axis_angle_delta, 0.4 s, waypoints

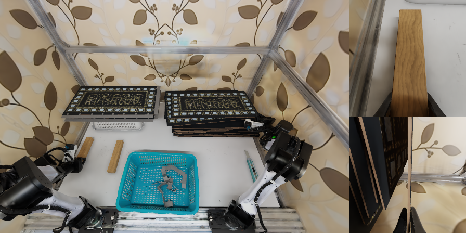R 493 -544 146, 99 8 -12, 12 0 99, 4. L 268 479 20, 71 -1 -71, 0 -100 1, 36. Camera -56 -58 798, 64 1 -77, 1 -100 -1

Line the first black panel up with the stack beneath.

right position: 0.6 1.8 0.0; rotation: -0.06 -0.21 0.98 5.3; gripper: 0.0
left position: 0.0 0.0 0.0; gripper: 2.0
